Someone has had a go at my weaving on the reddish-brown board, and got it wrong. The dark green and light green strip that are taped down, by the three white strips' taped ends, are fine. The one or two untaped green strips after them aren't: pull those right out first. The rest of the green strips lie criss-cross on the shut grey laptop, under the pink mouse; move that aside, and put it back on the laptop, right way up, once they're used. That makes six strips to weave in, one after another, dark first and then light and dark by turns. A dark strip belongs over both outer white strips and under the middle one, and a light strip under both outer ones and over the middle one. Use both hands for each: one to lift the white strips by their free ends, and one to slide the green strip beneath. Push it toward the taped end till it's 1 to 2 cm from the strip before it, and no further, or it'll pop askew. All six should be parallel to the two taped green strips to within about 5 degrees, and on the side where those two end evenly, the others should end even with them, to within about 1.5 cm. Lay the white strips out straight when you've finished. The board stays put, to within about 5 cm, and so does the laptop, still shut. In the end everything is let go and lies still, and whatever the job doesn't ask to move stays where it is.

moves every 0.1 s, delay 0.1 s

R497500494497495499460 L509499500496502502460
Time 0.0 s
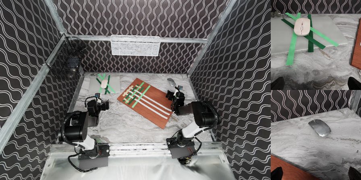C553 R590701395514535592598510481093 L438705372511538592599495490093

R494500489495490497460 L519499500493504504460
R488498476490479494460 L538495501485509507460
R484496467487471491480 L549492503480512511478
R477498459483463489489 L558495500472514514487
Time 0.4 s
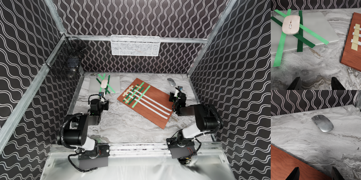C553 R590700392507540591599507490040 L447703373517545588598496483039

R471506454478457488500 L560505494466514517500
R467515449474454488500 L559515486461514520500
R466513448473452488500 L557523482458514522500
R466512450476454490500 L553529479459513522500
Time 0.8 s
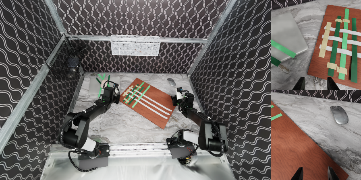C553 R586699380482555581597496525035 L472695379526565571593501464032

R468512450478457491500 L549529478461513522500
R471513451481463493500 L542530477467510519500
R474512452484468495500 L539530478472508517500
R475515451485471495500 L532529479476506514500
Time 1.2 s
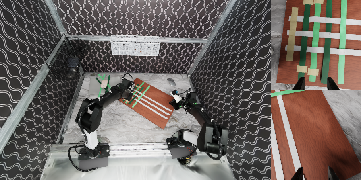C553 R579701368463572558580494559035 L494700379524587543586502449032

R475517449486472496500 L528527483480504512500
R479513457489477497500 L519521487484502509500
R482510465492481498500 L512516489488501507500
R487505476495487500500 L502511490491500506500
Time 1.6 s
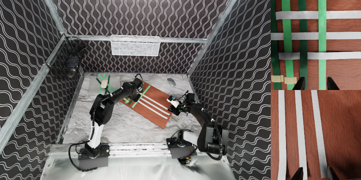C553 R575707356457581539565498576035 L506706377518595527582500442032

R490502484497491501500 L498507492493499504500
R492500488498495501500 L496506493495499503500
R493499491498496502500 L496506495496499503500
R493499492499497502500 L497506496496499502500
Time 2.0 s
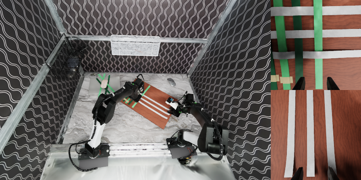C553 R574708353456583534559499580035 L507707376516596523581500442032

R494499492499497502500 L497505497496499502500
R494498494499498502500 L497505497497499502500
R495498496 L498503497
R497499497 L499501498
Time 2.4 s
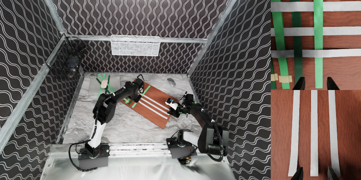C553 R573708351454583532558500582035 L506708375514597520582500443032

hold
hold
hold
hold
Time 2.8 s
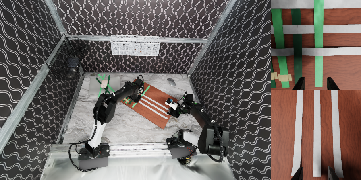C553 R572707350453583531557501582035 L506708374514597520582500443032

hold
R502507500 L502507501500500499495
R504514500 L503513500501500499495
R506521499 L504521499
R507524501 L503527498
R507521503 L503525498
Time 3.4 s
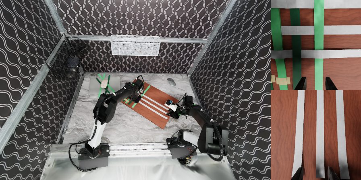C553 R572712349453583530557503582035 L506711375514597520582500443028

R506517506503500499500 L504521499
R504512507504499499500 L504516500
R503511507503500500500 L503513501
R503510506 L501513500
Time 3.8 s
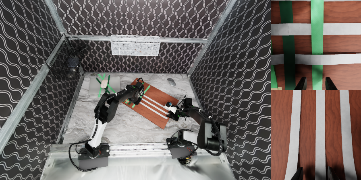C553 R573717348453583530556502583035 L507717374514597520582499443028

R503509505 L500513499
R503506505 L500511498
R503505503 L500508498
R503505502 L500507498
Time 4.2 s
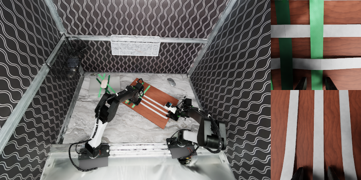C553 R573719349452582531556501583034 L507719375515597520582499443028

R503505501 L499506498
R502505501 L499506497
R503505501 L499506497
R502505500 L499505497
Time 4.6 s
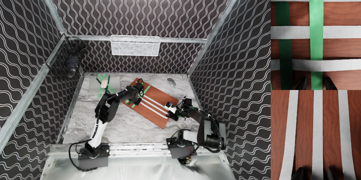C553 R573719350452582532556501583034 L507719375515597521582500443028

R503505500 L498505497
R503505500 L498505497
R503501500 L498504497499499500481
R502497500 L498502497499499500481
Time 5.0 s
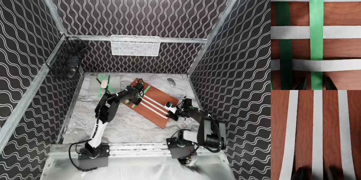C553 R573719350451581532556501583034 L507719375515597521582500443023

R502497500 L498502496499500501490
R503497500 L498502496498500501495
R503497501 L498502496498500501495
R503497501 L498502496498500501495
R503497501 L498502496498500501504
R503497501 L498502496
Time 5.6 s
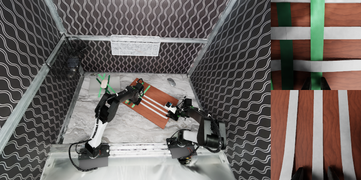C553 R573719350451581532556501583034 L507719375515596522583500444014

R503497502 L498502496
R503498503 L498502496
R503498504 L498502496
R502498503 L498502496
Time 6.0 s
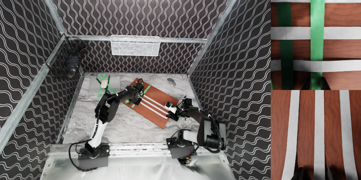C553 R574718349452582530556502583034 L507719375515596522583500444014

R501499502 L498502496
L499501496
L499501497
L499501497
L497498495
L496494492
L489493483499500500500
L482493474
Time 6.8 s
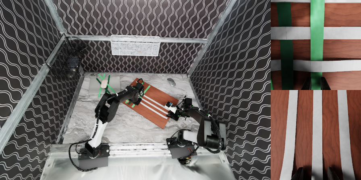C553 R574718349453582531557502582034 L507719375515596522583500444014

L473492462500500500500
L471492460
L470491461503500498500
L472490464504500497500
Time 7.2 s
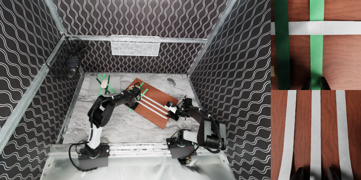C553 R574718349453582531557501582034 L499719363514597520583500444014

L473489465504500497500
L474488467505500496500
L476487469506500496500
L478484472508500494500
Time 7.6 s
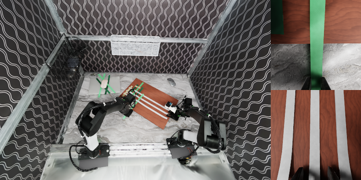C553 R574718350453582531557501582034 L488720347512598517583500444014

L482481476510500493500
L483481477510500493500
L483483477510500493500
L481484477510500493500
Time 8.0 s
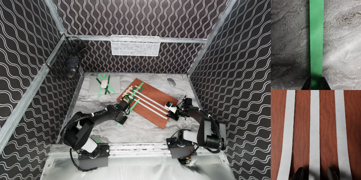C553 R574718350453582531557501582034 L479719333513597518583499444014

L481485478509500494500
L482484480508500495500
L487477490512500492500
L490471498517500489500
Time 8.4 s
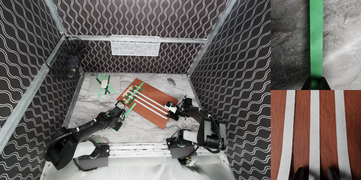C553 R574718350453582531557501582034 L472716322517596523583499444014

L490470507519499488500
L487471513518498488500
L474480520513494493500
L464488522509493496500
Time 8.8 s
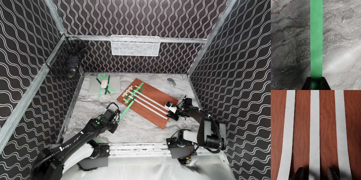C553 R574718350453582531557501582034 L467709322524590537585498447012

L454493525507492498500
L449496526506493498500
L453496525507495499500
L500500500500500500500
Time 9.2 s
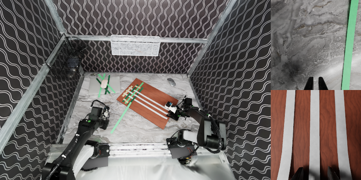C553 R574718350453582531557501582034 L449709327518589541594497466008

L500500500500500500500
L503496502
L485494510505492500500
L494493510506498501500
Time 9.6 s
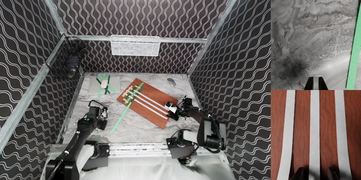C553 R574718350453582531557501582034 L447712325518592535594494467008

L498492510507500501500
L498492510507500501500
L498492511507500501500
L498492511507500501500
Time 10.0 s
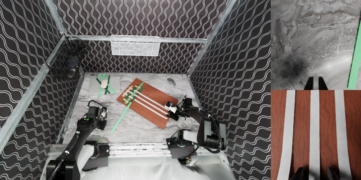C553 R574718350453582531557501582034 L447712325518592535595494468008

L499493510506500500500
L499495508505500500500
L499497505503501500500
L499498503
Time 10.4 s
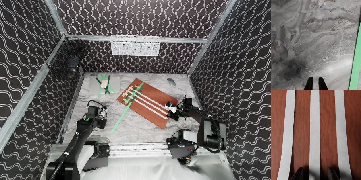C553 R574718350453582531557501582034 L447710327517590539595496468008

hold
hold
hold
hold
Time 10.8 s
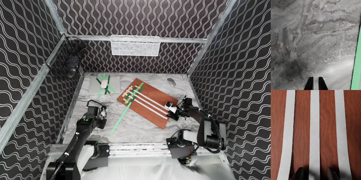C553 R574718350453582531557501582034 L446710327517590540595497468008

L512498501498501501523
L522497503496503502523
L542497506493506505513
L553497511491505507500
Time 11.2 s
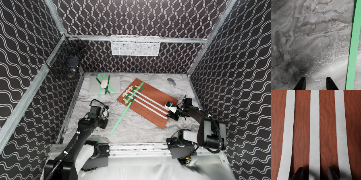C553 R574718350453582531557501582034 L451710327518591537592497462030

L552504512492503508500
L545510513494500507500
L529511511497497506500
L521510510498496504500
